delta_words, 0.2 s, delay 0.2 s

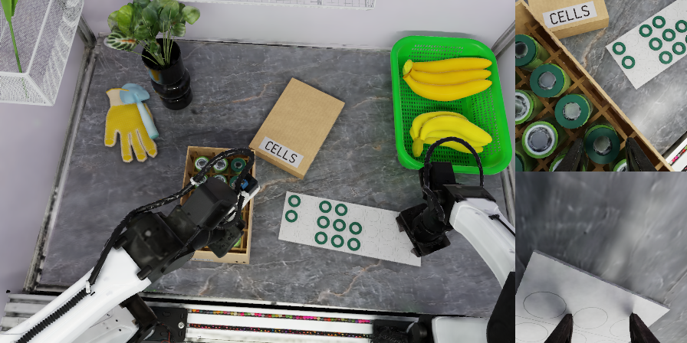R 359 883 153, -1 99 -10, 36 -9 -93, 50. L -48 731 167, 37 86 35, 70 -1 -72, 37. Camera 901, 0 94 34, 100 0 0

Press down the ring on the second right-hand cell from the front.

R down 2 near 2 tipaway 0 open 1 L left 2 up 33 near 2 tipaway 4 tipright 5 close 20
